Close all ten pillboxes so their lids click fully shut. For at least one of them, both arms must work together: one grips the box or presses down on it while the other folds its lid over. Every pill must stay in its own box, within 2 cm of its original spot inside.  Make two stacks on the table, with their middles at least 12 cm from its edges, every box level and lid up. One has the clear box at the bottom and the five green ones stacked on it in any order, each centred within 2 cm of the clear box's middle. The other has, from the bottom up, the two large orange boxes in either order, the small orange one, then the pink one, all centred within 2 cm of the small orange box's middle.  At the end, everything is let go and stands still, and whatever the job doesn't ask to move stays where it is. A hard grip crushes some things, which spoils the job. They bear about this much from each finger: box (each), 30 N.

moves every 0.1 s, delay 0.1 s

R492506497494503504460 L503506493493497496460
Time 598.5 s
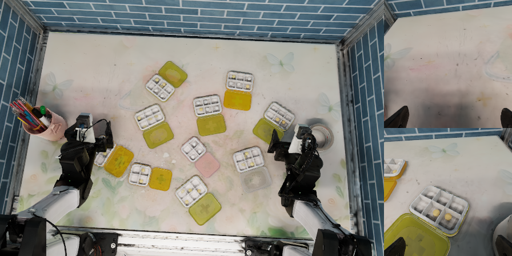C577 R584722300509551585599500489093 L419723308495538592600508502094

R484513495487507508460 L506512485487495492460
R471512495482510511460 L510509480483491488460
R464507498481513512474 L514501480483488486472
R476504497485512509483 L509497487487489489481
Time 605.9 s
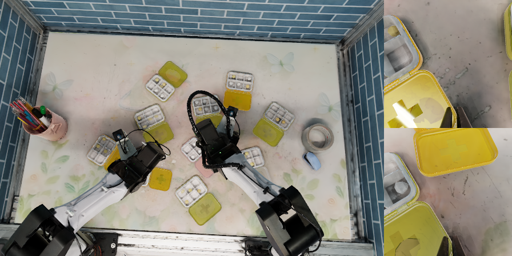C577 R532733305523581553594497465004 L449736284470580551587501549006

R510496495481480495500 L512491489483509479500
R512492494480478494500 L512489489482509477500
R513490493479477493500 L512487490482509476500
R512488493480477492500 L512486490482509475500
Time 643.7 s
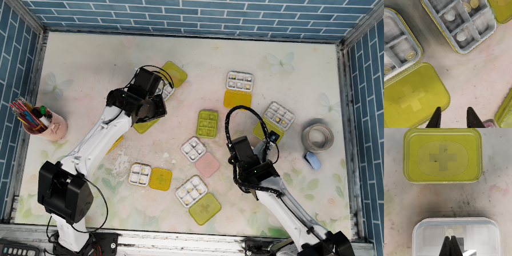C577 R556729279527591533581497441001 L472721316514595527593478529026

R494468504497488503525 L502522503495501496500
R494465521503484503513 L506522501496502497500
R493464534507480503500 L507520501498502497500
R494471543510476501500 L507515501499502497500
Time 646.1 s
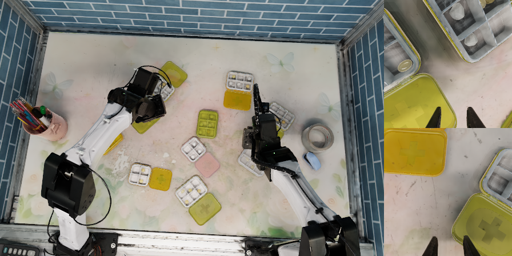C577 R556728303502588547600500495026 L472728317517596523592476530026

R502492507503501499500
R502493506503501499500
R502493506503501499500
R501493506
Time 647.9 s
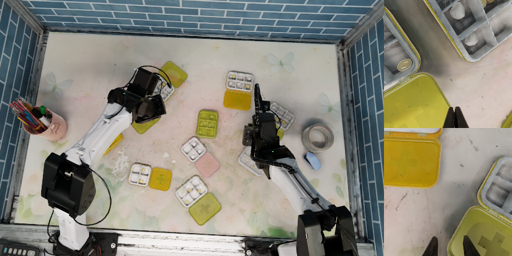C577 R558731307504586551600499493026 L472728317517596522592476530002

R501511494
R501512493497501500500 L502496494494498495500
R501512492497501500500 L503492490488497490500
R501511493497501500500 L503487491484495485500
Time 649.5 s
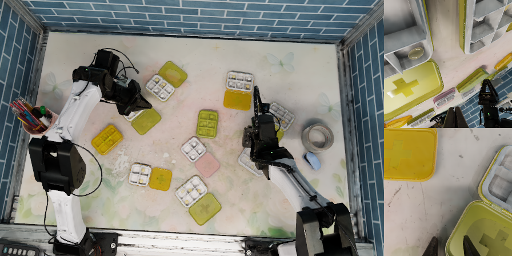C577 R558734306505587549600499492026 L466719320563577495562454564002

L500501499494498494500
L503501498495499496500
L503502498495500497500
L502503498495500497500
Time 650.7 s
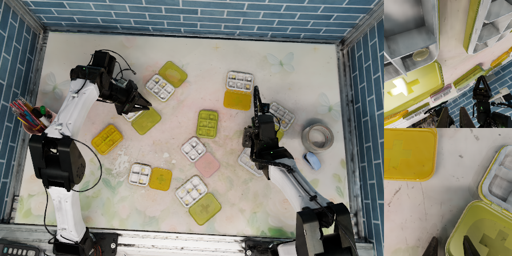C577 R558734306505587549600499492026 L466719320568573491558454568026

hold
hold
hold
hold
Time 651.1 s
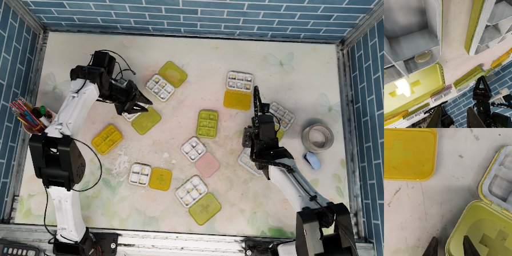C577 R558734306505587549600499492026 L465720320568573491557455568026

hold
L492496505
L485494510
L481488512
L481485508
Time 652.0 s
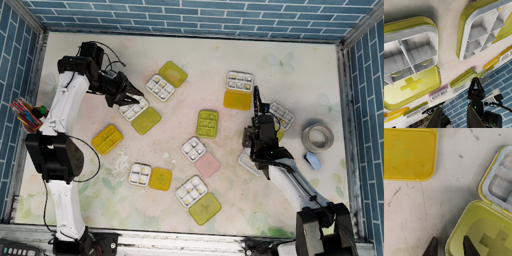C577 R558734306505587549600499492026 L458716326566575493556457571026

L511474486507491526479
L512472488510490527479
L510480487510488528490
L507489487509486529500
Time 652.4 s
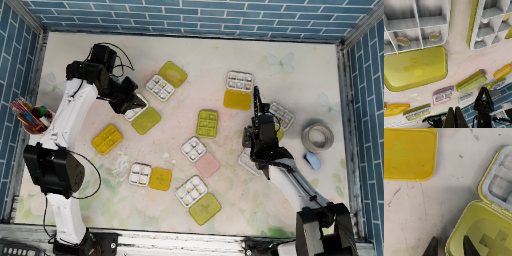C577 R558734306505587549600499492026 L464712319549587497561469573002

L506494488509486530500
L505494488509486530500
L505492489511486529500
L503491488511485529500
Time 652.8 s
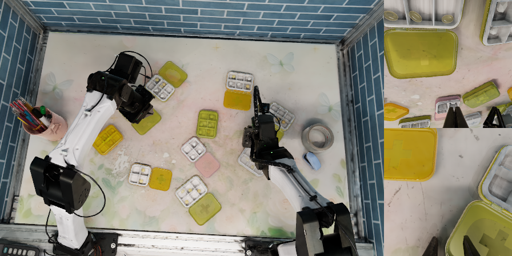C577 R558734306505587549600499492026 L470713312524597502562483577002

L499495489512485529500
L496499491512485529500
L492504495512486529500
L488510497510486530500
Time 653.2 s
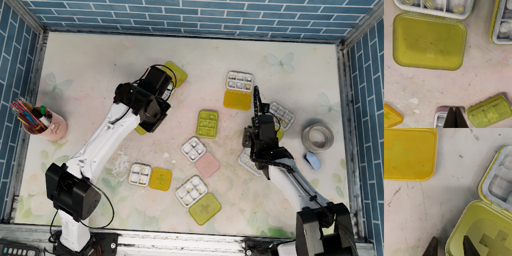C577 R558734306505587549600499492026 L475714308499599510558492581002

L487516501509487529500
L488520503509489528500
L487519504508492522500
L488513505507494516500
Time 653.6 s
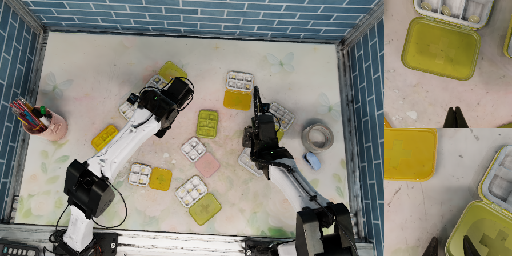C577 R558734306505587549600499492026 L475722306475596514551501586002

L489507507507496511500
L491503506506498508500
L491503505505499507500
L490505505504499506500
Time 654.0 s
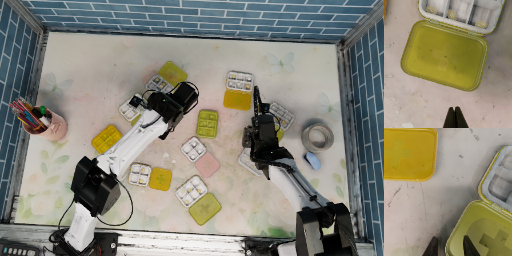C577 R558734306505587549600499492026 L474725307468594515548503588002

L489508503504500506500
L488510503503500506500
L487509503503500506500
L489503506504500505500
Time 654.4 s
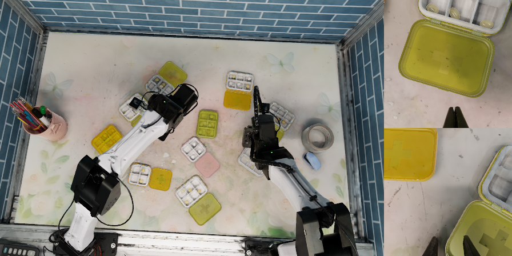C577 R558734306505587549600499492026 L473728306467593514548504588002

L490501506504500505500
L491499505504500505500
L491499504503501505500
L491499503503501505500
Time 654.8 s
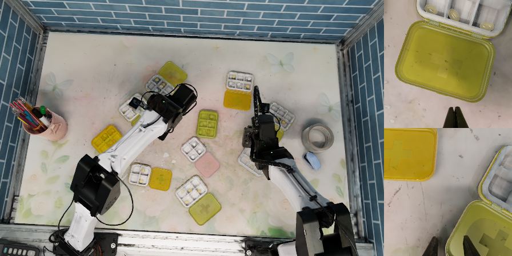C577 R558734306505587549600499492026 L473728307467593515547503588002

L491499503503501506500
L492498503503500505500
L494497503503500503500
L497498501
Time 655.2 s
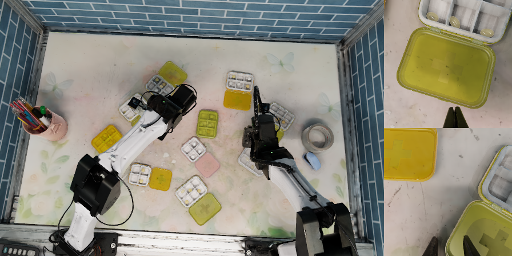C577 R558734306505587549600499492026 L471729308464592516547503588002

L498498500
L501495501
L501495501
L501495500
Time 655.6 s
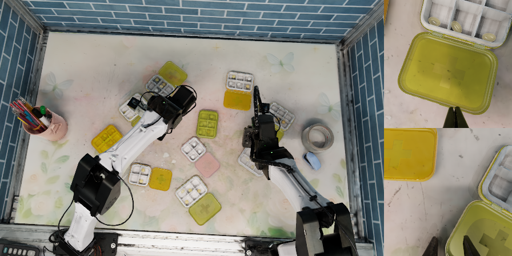C577 R558734306505587549600499492026 L470730308462591517547503588002

L501495500
L501496500
L501496500
L501496500
L501497500
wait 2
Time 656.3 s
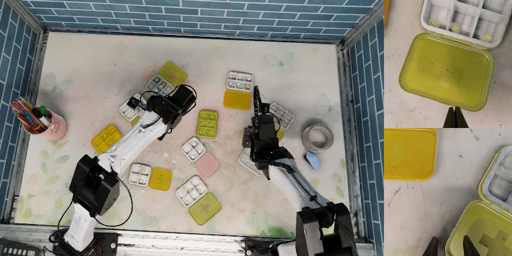C577 R558734306505587549600499492026 L470728308463591518548502588002

hold
hold
L502495502498504499525
R500500499 L504490504497508499525
L508489509498515496515
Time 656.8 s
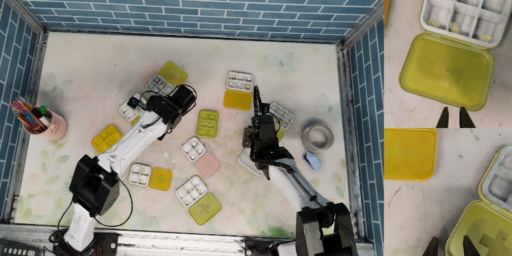C577 R558734306505587549600499492026 L470728308463591518549502587019

L511490512499520493500
R500500499500500500479 L510494511499524492500
R500499499500500500479 L510494512500527491500
R500499499500500500491 L510495512501528492500
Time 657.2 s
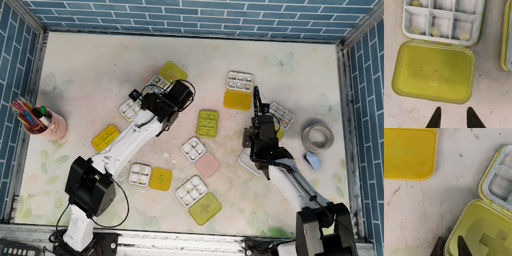C577 R558734305505587549600499492010 L472725311471593522562501578026

L511496513502529492500
L512497513503529493500
L512498514504529493500
R499500495494503503505 L512497515506529493500
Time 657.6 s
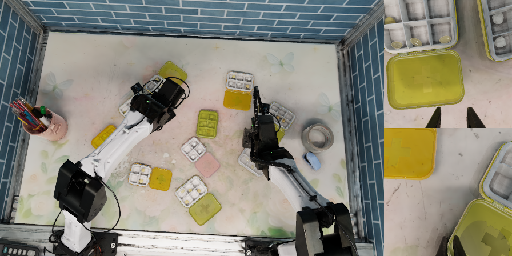C577 R558734305505587549600499492006 L472724312482594528580497560026

R499502490487507507500 L511497515507529493500
R498499491482511511500 L511496514508527494500
R497496494480514514500 L511496514509525494500
R497497497479515516500 L508497510507519495500
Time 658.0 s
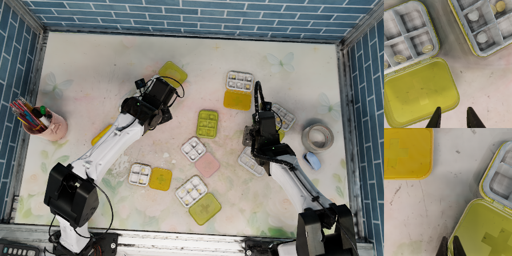C577 R558732305503591542599504486006 L471724314494594534592492539026

R496501496478515517500 L505498507505513496500
R496502495478515518500 L506498507504508497500
R496501496478515518500 L507497506503506497500
R497500497479515519500 L508497506503504497500
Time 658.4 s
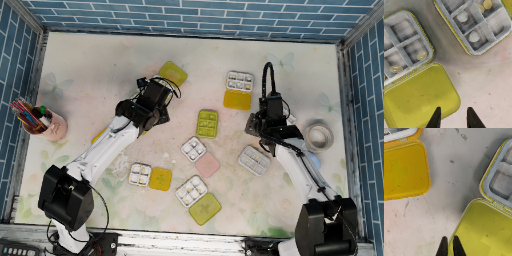C577 R558728308494595530594515470005 L471724314499593536595490528026

R497500498480515520500 L507498505503503497500
R498500499481515520500 L507498505502502497500
R498500500482515521500 L506498505502502497500
R498499501483514522500 L506497505502502497500
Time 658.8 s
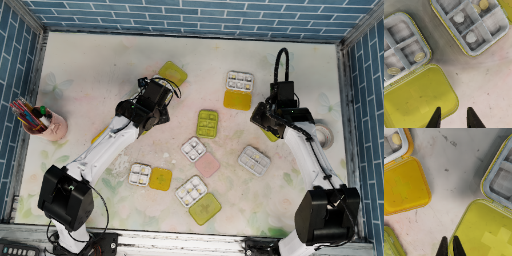C577 R559725311482596520585526453005 L471724315500593537596489526026

R498499501483514523500 L505497504502501498500
R499499502484514523500 L503498503
R499499502485514524500 L501499502
R500499502487514524500
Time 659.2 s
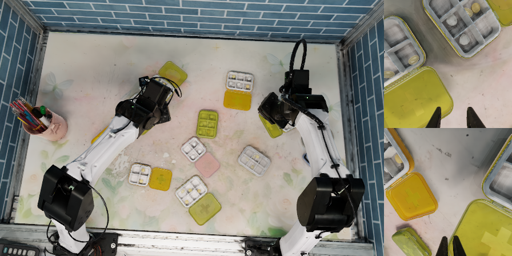C577 R561723315465592515569537437005 L472724316503592539596487525026

R501499503488514525500
R502499504489513525500
R503498505490513526500
R503499505491513526500
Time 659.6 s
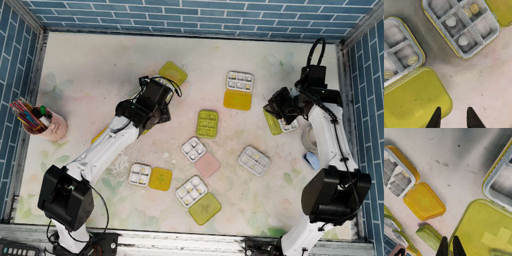C577 R565721318449585517550545426005 L472724316503592539596487525026

R504499505492513527500
R505500504493513526500
R506500505494512525500
R506503502495510521500
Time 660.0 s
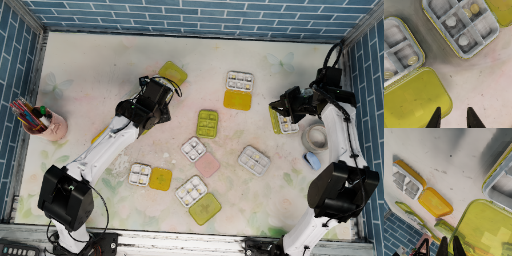C577 R568720319437575521532549419005 L472724316503592539596487525026

R506507499495508517500
R501509497495505513500
R497510496495502510500
R494510497495501508500
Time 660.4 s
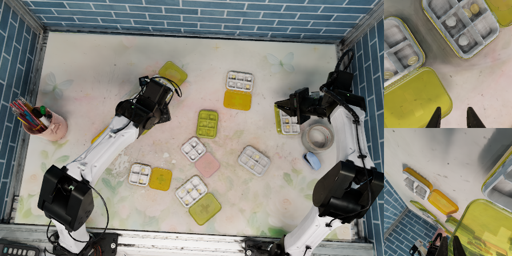C577 R571720320432568526519552416005 L472724316503592539596487525026

R493510497496500507500
R494510497496500507500
R494510496496500507500
R495509496496500505500
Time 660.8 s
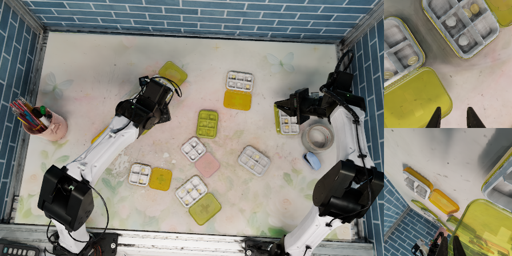C577 R571720320430567526518552416005 L472724316503592539596487525026

R496506497497500504500
R498501499
hold
R500501499499500500522
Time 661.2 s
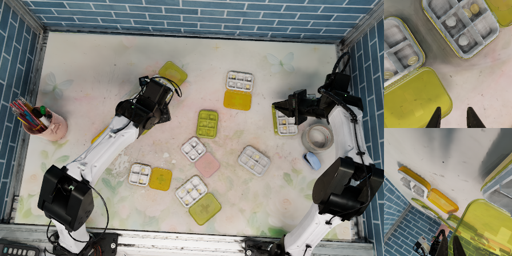C577 R569722320427564525516551415005 L472724316503592539596487525026

R501501499499500499522
R501501499499500499513
hold
hold
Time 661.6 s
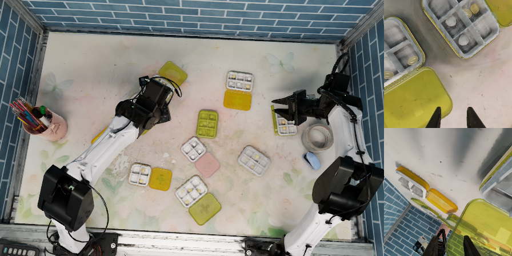C577 R569722319427564524515550415026 L472724316503592539596487525026

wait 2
R502499501
R511497501
R520494502
R523488502
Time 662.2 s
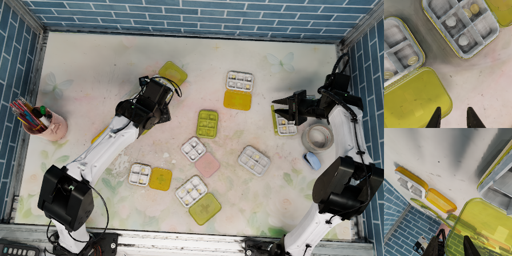C577 R570722319427564524515549414026 L472724316503592539596487525026

R522485499
R510484495498500496500
R500484493495502492500
R493485492493505486500
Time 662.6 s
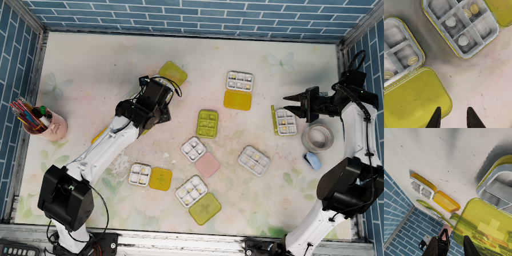C577 R578718320429566526514549414026 L473724316503592539596486525026

R488480493492507481500
R482474492493509477479
R480474492494510475479
R481481490494512474491
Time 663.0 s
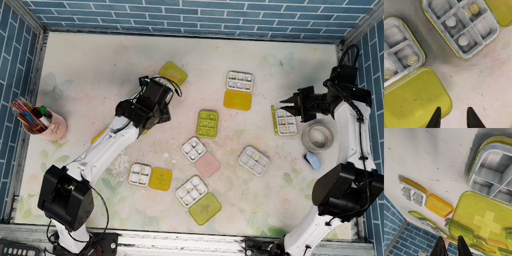C577 R572715317445581521518536408001 L472724316503592539596487525026

R483488491493513473500
R485492490493514473500
R486492491493514473500
R487491490494514473500
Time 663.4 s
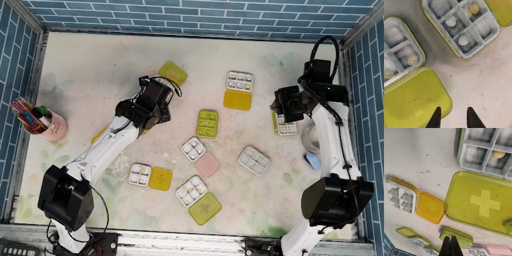C577 R564714314467593515519522404001 L472724316503592539596487525026

R487489490495514472500
R490492492496514472500
R493498493496514472500
R500510493494514472500
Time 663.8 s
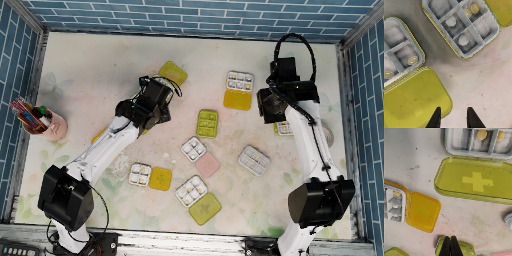C577 R557712312489599512515514402001 L472724316503592539596487525026

R506520492492514472500
R509523494492513473500
R509520495493511474500
R508515498496508480500
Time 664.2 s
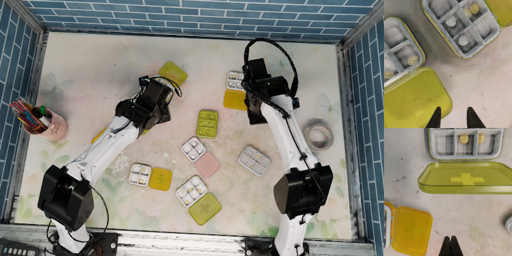C577 R555720311516599502506501400001 L472724316503592539596487525026

R508511498499505486500
R509509498500503490500
R508504499501502493500
R507506498500501494500
